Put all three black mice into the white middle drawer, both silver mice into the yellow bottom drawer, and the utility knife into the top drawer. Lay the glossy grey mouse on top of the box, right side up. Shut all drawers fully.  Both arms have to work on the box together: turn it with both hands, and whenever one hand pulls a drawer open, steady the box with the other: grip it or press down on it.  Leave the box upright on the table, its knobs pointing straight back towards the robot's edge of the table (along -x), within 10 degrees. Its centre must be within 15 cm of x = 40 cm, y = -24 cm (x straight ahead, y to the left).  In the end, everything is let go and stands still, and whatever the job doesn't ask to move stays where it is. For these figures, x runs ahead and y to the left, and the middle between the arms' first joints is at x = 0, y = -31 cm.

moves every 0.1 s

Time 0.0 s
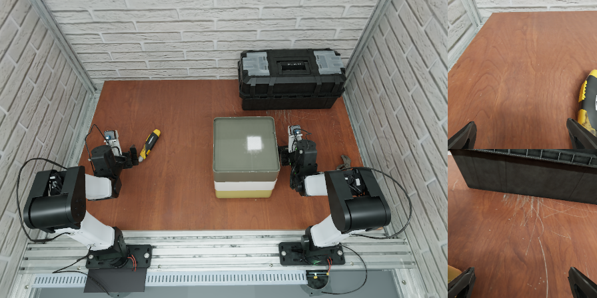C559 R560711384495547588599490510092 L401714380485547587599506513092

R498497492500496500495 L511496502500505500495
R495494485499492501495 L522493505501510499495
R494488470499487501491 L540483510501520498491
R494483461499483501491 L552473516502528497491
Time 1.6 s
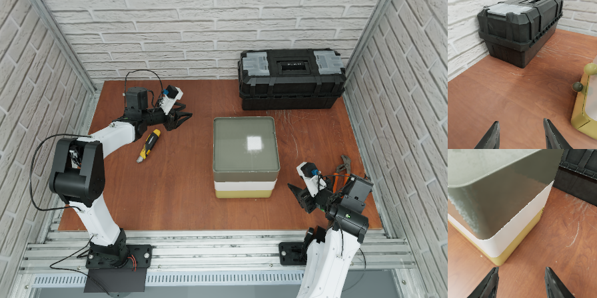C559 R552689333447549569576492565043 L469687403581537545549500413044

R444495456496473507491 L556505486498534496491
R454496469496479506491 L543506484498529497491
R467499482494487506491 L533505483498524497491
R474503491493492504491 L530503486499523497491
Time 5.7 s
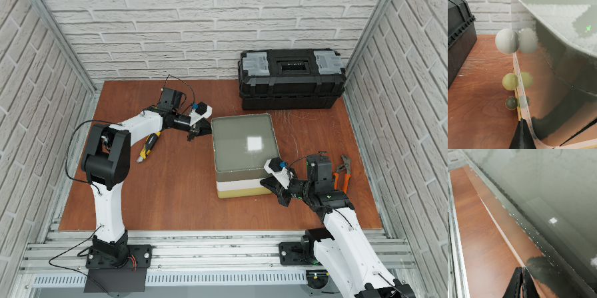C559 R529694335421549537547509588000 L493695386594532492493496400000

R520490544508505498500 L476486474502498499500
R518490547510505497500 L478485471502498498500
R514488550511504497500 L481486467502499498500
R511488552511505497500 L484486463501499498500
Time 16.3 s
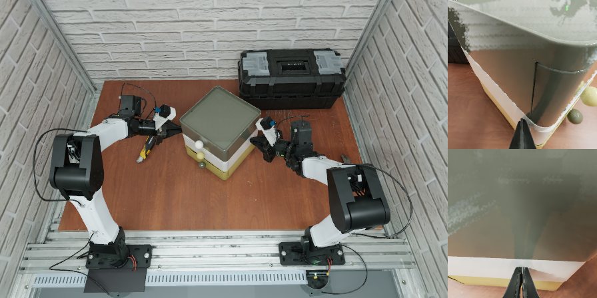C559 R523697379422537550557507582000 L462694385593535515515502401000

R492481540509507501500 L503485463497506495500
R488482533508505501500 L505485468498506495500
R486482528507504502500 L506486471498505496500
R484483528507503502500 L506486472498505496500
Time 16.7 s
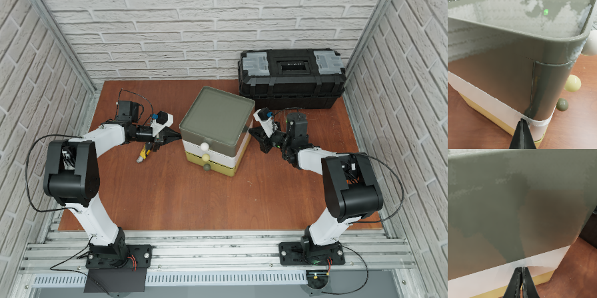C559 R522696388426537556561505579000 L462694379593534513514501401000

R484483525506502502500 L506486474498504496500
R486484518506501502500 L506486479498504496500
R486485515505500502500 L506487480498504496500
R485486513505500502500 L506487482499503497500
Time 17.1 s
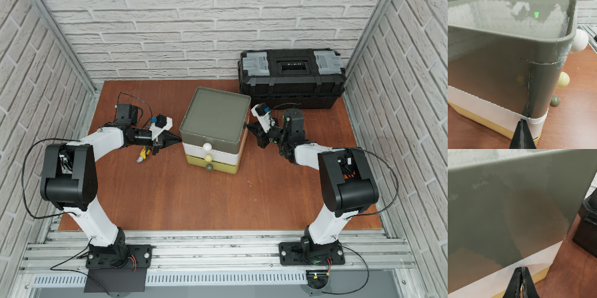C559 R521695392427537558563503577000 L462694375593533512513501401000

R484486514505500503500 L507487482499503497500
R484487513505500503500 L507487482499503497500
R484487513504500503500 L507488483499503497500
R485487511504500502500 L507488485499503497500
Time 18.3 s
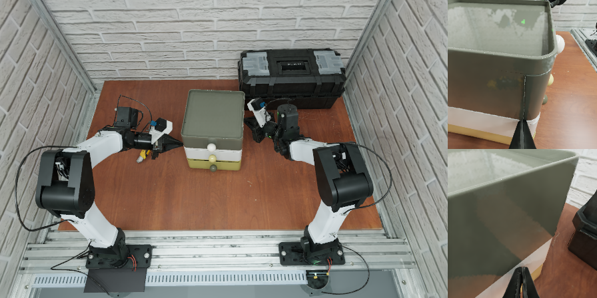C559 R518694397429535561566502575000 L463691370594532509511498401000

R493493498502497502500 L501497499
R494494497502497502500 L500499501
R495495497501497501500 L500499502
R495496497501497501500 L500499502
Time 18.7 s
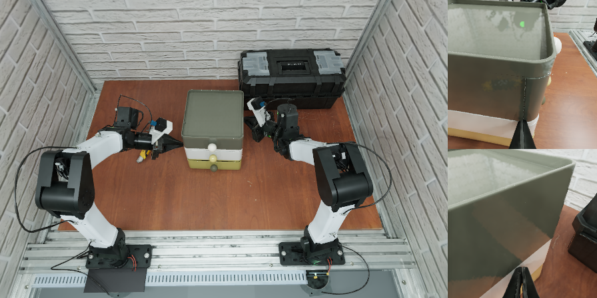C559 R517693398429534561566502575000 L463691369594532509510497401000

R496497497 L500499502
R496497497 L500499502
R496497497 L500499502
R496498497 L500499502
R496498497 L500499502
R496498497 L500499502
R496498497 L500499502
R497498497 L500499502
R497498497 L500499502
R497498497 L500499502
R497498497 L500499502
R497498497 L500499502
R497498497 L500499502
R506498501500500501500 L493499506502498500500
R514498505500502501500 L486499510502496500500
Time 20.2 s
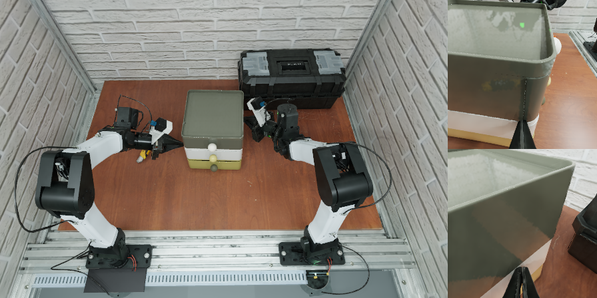C559 R517693398428534561565502576000 L463691369595531509510498401000

R524486507498501498500 L479497510501489500540
R533475509496501494500 L475496508500484501540
R534456511493502489500 L475494499498475503540
R532446510490504485500 L478492494495469504519
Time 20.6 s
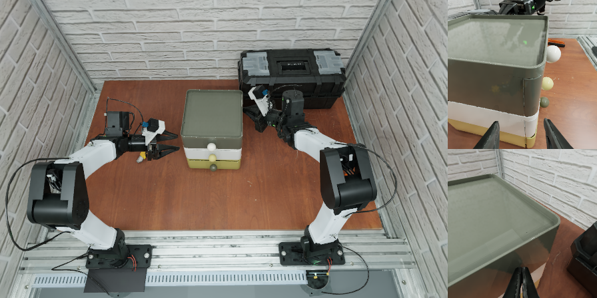C559 R516677400422530554556499583000 L459686368594527521521502402050

R522453506485506482500 L485492491493464505512
R512470502479506479500 L488491495492461505500
R495503496472506475500 L497493495491458504500
R484530497469507471500 L500497496490455504500
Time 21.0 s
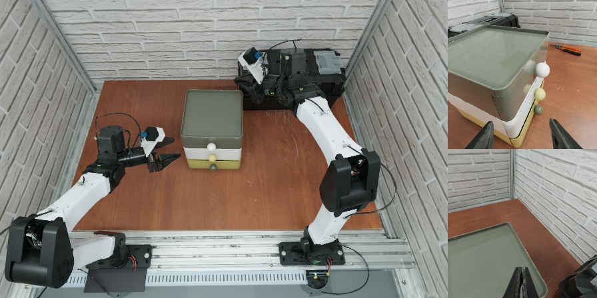C559 R506646400418535546546492588000 L463678358586528542543503410057

R497562500469511471500 L500504502489457504500
R517579504471514472500 L494510510489459504500
R534579507476516474500 L490517516489460505500
R539566513482516476500 L488521515490461506500
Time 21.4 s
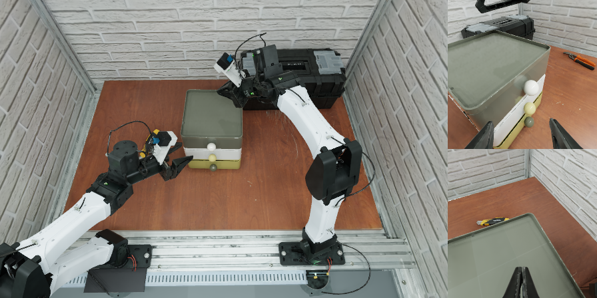C559 R495656396422554533541503591000 L471674353576529558561499421057

R538553514488515480500 L491520513492463506500
R538547514492514482500 L491519513493464506500
R538546514493514484500 L491519514494463507500
R539549514493514484500 L492517516495463507500
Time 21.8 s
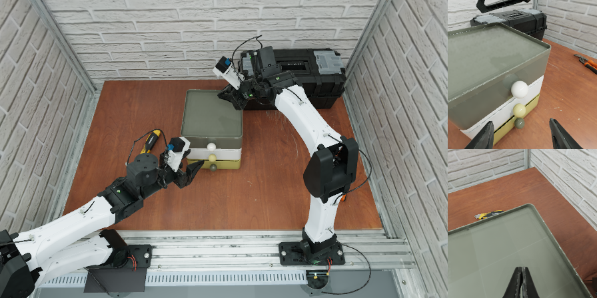C559 R496660396425557532541503591000 L478676349567532567572496430057

R539550514493514485500 L502513517496459507500
R538548515494514485500 L509510519498454507500
R538544515495514486500 L511512524499450507500
R538542516496514486500 L503515529500447507500
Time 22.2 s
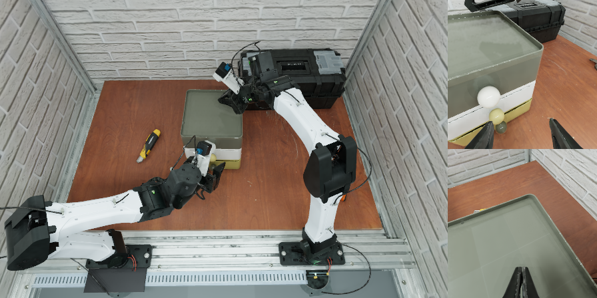C559 R496665396425559531541505591000 L494679348547540579587494452057

R538542515496514486500 L487515534502449508500
R538542515496514486500 L475513534503453508500
R538538515496514486500 L467509526504464509500
R538534514496514487500 L465507518505474510500
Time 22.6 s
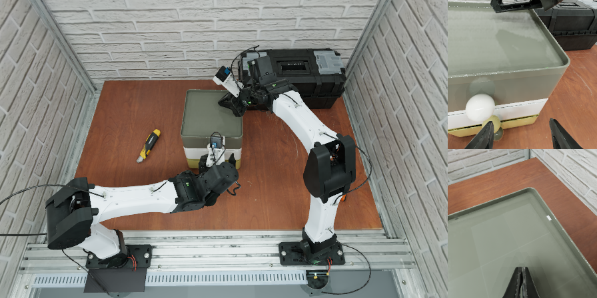C559 R496669396426559531541505591000 L498682354521542588598491481057

R538531514496514487500 L466505512505481511500
R538531513496514486500 L470504510505485511500
R539531513495514486500 L473504510505487511500
R539531513495514486500 L474503510505488511500
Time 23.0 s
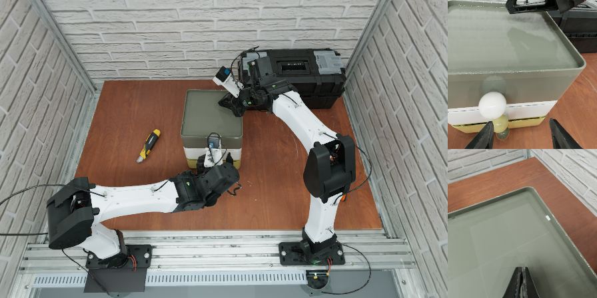C559 R496670397427560532542504590000 L496683355516542589599492486057

R535528511496513487500 L477503509504489511500
R530523509497511489500 L480502508504491509500
R521515507498508491500 L485498506504493507500
R517515505498507491500 L489496504504495504500
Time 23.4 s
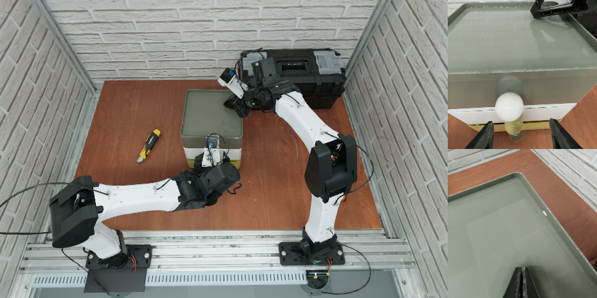C559 R500672398430563534546504589000 L492684356507542590600499492057

R515515504497507492500 L494496503503497502500
R513514504497506493500 L497497502
R512513503497505494500
R510513502497504495500
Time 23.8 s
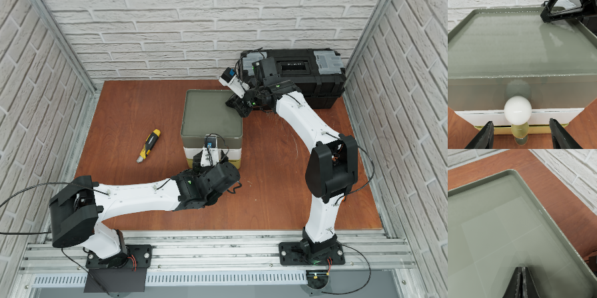C559 R502672399433564536549501587000 L490683357504540592600502495057

R508513501497504496500
R507513501497503496500
R505513500497503497500
R504512500496502497500
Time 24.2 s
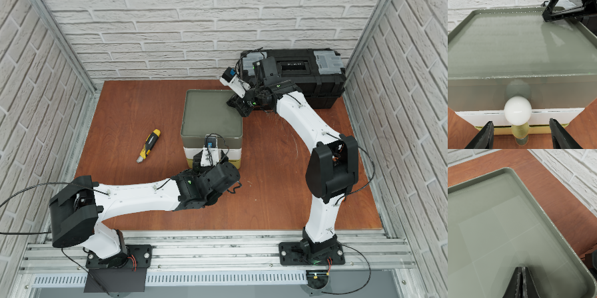C559 R503672399434565538550500587000 L490683357504540592600502495057

R504512499496502497500
R504512499496501498500
R504512499496502498500
R503512499496502498500
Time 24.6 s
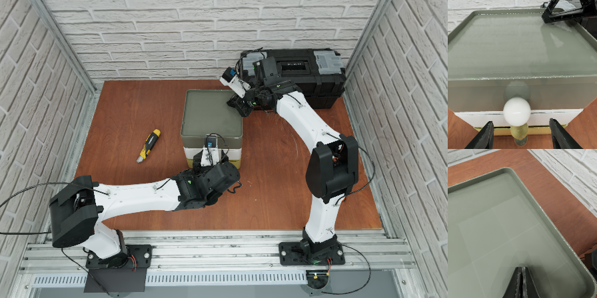C559 R503672399434565538550500587000 L490683357504539592600501495057

R504512499496502498500
R504512499496501498500
R503512499496501498500
R503512499496501498500
R504512499496502498500 L499502504
R504512499496502498500 L498502508
R503512499496501498500 L498503512500499500500
R503512499496501498500 L498504512
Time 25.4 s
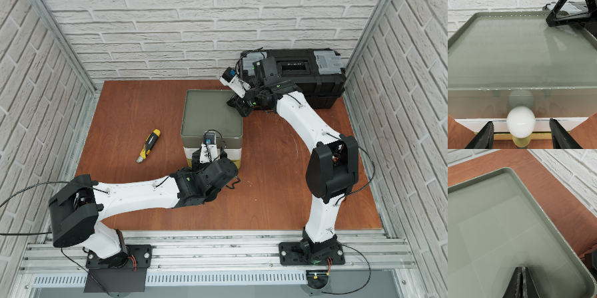C559 R503672399434565538550500587000 L489682360503539592600500496057

R503512499496501498500 L500505507
R504512499496502498500 L502506503
R504512499496502498500 L503507500499501502495
R503512499496502498500 L503507499499501502495
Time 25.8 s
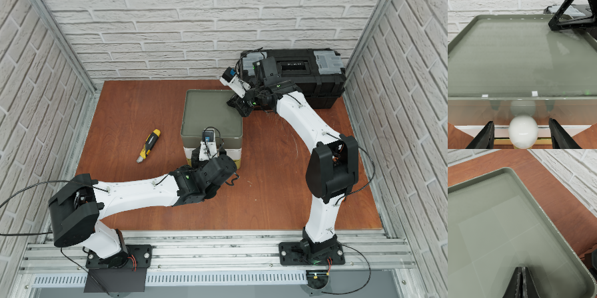C559 R503672399434565538550500587000 L489682361503539592600500497055

R504512499496501498500 L502507499498501502490
R504512499496501498500 L502506499499501501490
R503512499496501498500 L502505499499501501490
R503512499496502498500 L501504499499500501490
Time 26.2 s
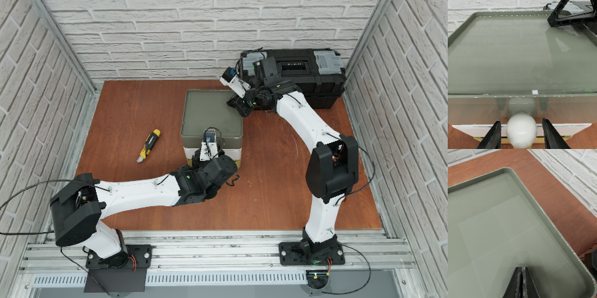C559 R503672399434565538550500587000 L489683361503539592600501496041

R504512499496502498500 L501502499499500501490
R504512499496501498500 L500501499500500500490
R504512499496501498500 L500500499500500500490
R503512499496501498500 L500499500500500500490
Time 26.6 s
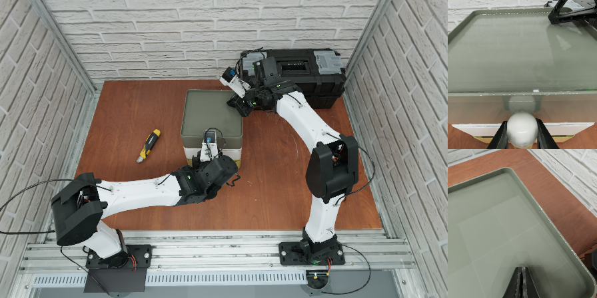C559 R503672399434565538550500587000 L489684361502540592600502496029

R503512499496502498500 L501499500500500499490
R503512499496502498500 L500499500500500499495
R503512499496501498500 L501499500500500500495
R504512499496501498500 L500499490497500500495
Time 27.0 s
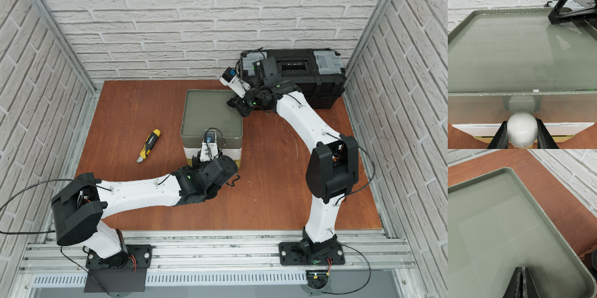C559 R503672399434565538550500587000 L489684361502540592600502497028

R503512499496501498500 L500500480495500500505
R503512499496502498500 L498500467491500500500
R503512499496501498500 L497500456488500500500
R503512499496501498500 L495501449486501500500
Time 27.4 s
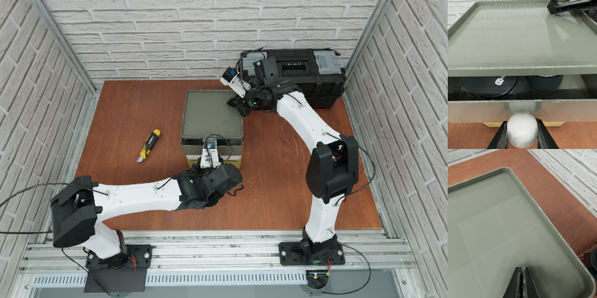C559 R503672400434565538550500586000 L489684353501545589600502498029

R502512499496501498500 L495500447485501500500
R502512499496501498500 L494500455487500500500
R502512499496501498500 L494500455486500500500
R502512499496501498500 L494500454485500499500
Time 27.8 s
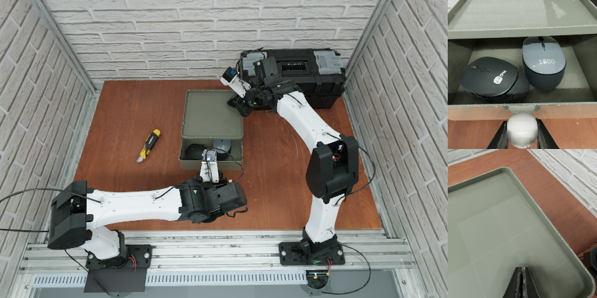C559 R503672400434565538550500586000 L489684341501553585600503497029

R502512499496501498500 L494501457486500499500
R502512499496501498500 L494501461487500499500
R502512498496501498500 L495501466488499499500
R502512499496501498500 L495501470489499500500
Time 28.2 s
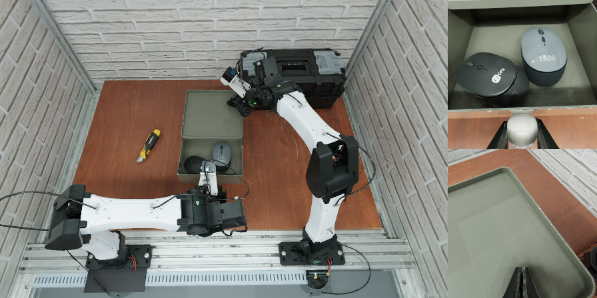C559 R503672400434565538550500586000 L489684329503562578600502495029

R502512499496501498500 L496501474490498499500
R502512499496501498500 L497501479492498499500
R502512499496501498500 L497500486494498500500
R502512499496501498500 L497500489495498500500
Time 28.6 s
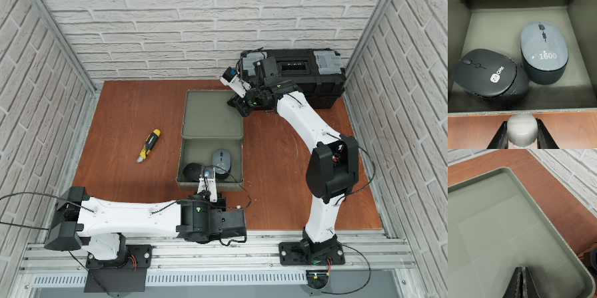C559 R503672400434565538550500586000 L489684323503567574600501495029

R502512499496501498500 L497500489495498500500
R502512499496501498500 L497501488496498500500
R502512499496501498500 L497501488496498500500
R502512499496501498500 L497501488495498500500
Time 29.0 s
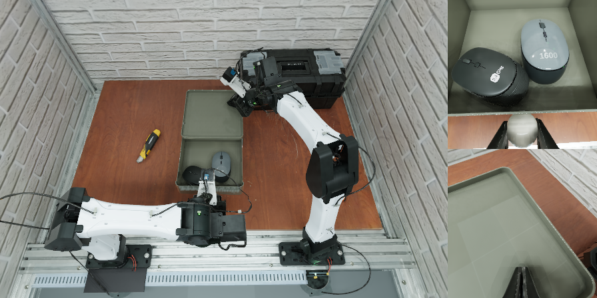C559 R503672400434565538550500586000 L489684320503568573600501495029

R502512499496501498500 L497501490496498500500
R502512498496501498500 L497501493496498500500
R502512499496501498500 L497501495497498500500
R502512499496501498500 L497501496497498501500
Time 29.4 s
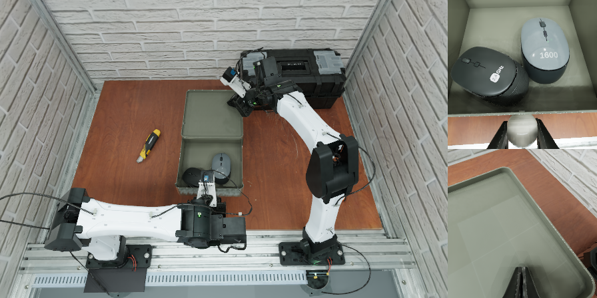C559 R503672400434565538550500586000 L488684319503569572600500495029

R502512499496501498500 L497501496497498501500
R502512498496501498500 L497501497498498501500
R502512499496501498500 L497500498
R502512499496501498500 L497501499
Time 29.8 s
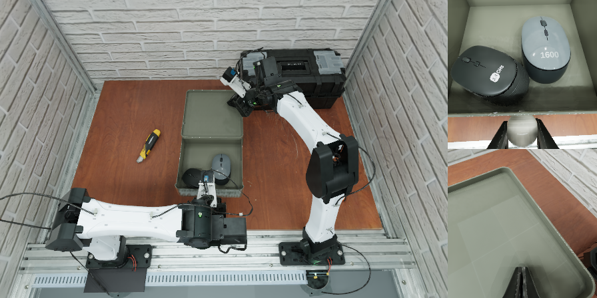C559 R503672400434565538550500586000 L488684318503570571600500496029

R502512499496501498500 L497500499
R502512499496501498500 L498500499
R502512499496501498500 L497501499
R502512499496501498500 L497500499
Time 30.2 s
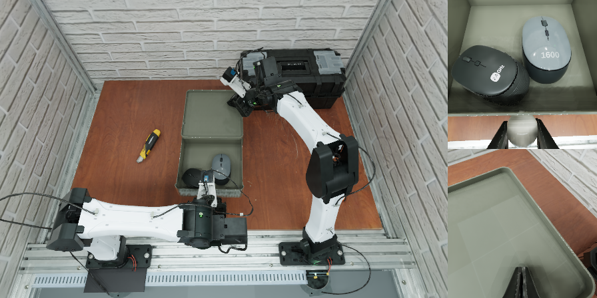C559 R503672400434565538550500586000 L488684318502570571600500497029

R502512499496501498500 L497501499
R502512499496501498500 L498500499
R502512499496501498500 L498501499
R502512499496501498500 L498501499
R502512499496501498500 L498500499499500500522
R502512499496501498500 L498500499499500501522
R502512499496501498500 L499499501501501501514
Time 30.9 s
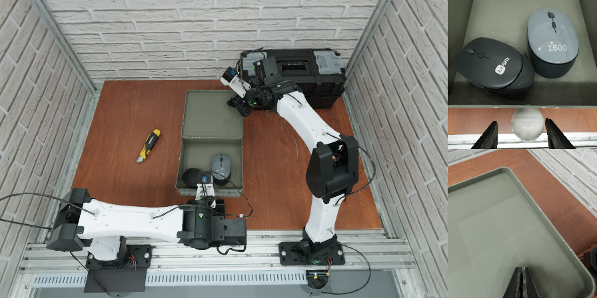C559 R503672400434565538550500586000 L487685317500573569600501499049

R502512499496501498500 L502497504503502500500
R502512498496501498500 L504496505503502499500
R502512498496501498500 L504496505503502499500
R502512499496501498500 L504488502503502499500
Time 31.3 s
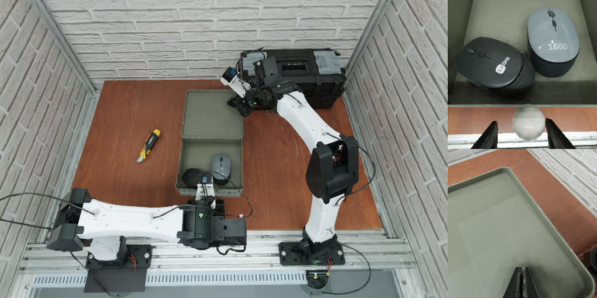C559 R503672400435565538550500586000 L487685317500573569600502498049

R502512499496501498500 L503479498503502499500
R502512499496501498500 L503466497502501499527
R502512499496501498500 L501456498501500499527
R502512498496501498500 L501453513497499501515
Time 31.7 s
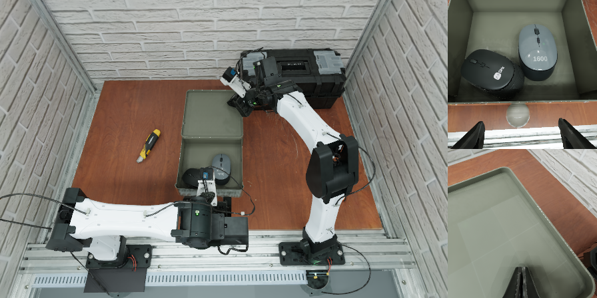C559 R503672400435565538550500586000 L490674316505572569600497496075

R502512499496501498500 L501455526493498504500
R502512499496501498500 L504469542489498506500
R502512499496501498500 L507483549486500508500
R502512499496501498500 L511501549484502508500
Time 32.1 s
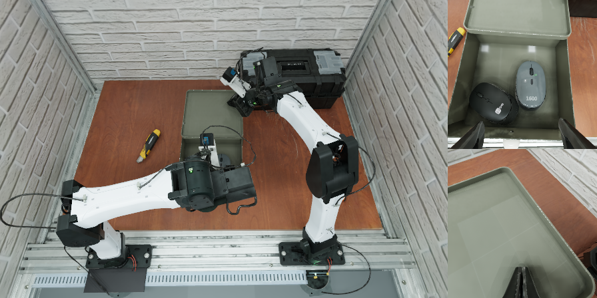C559 R503672400435565538550500586000 L492661331502577564600495503076

R502512499496501498500 L516510547483504507500
R502512499496501498500 L516518535482505505500
R502512499496501498500 L514521525483505504500
R502512499496501498500 L510517509487505502500
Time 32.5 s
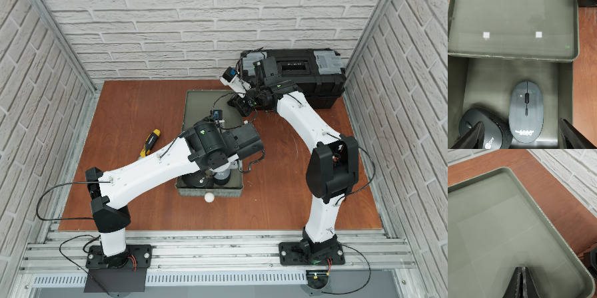C559 R503672400435565538550500586000 L495665345498585552600500504076

R502512499496501498500 L507510500491504501500
R502512499496501498500 L505505496494503500500
R502512499496501498500 L504502498496502499500
R502512499496501498500 L504503499497501499500
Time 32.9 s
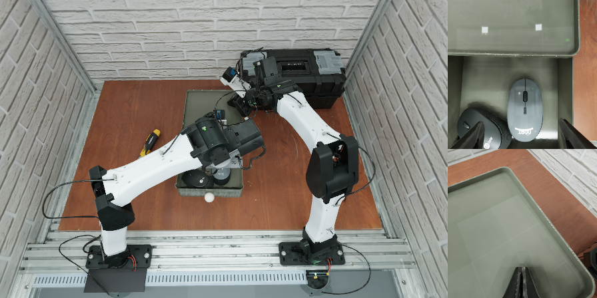C559 R503672400435565538550500586000 L496666344499588548600501501076

R502512499496501498500 L504504500
R502512499496501498500 L503503501
R502512499496501498500 L502502502
R502512499496501498500
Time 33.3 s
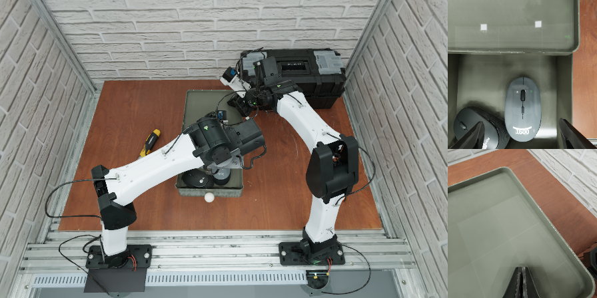C559 R503672400435565538550500586000 L497667344499589546600501500076

R502512498496501498500
R502512499496501498500
R502512499496501498500
R502512499496501498500
R502512499496501498500 L500509500500501500500
R502512498496501498500 L501518500
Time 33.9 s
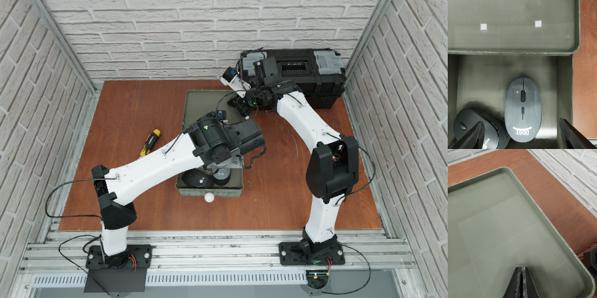C559 R503672400435565538550500586000 L497669344498589545600502500076

R502512499496501498500 L500529500500502500500
R502512499496501498500 L501528500500503497500
R502512499496501498500 L502520501502503494500
R502512499496501498500 L504512502503502492500
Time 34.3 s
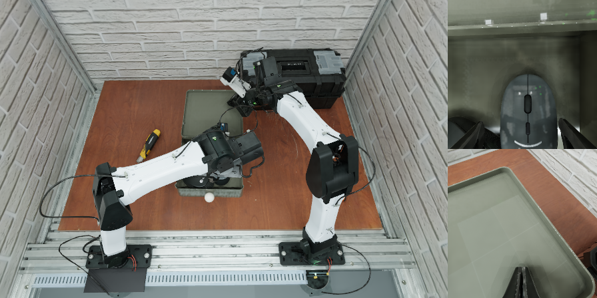C559 R503672400435565538550500586000 L496682344494590543600507498076

R502512499496501498500 L506508502503501492500
R502512499496501498500 L505507502503500493500
R502512498496501498500 L504505502503500494500
R502512499496501498500 L502502501502500495500
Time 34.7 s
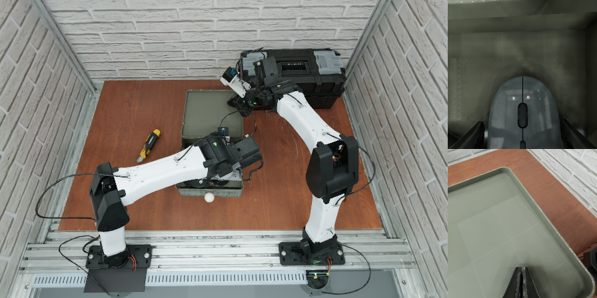C559 R503672400435565538550500586000 L496687344496590543600505497076

R502512499496501498500 L501496500502500495500
R502512498496501498500 L500495499502500495500
R502512499496501498500 L500496499501500496500
R502512498496501498500 L499495499501500496500
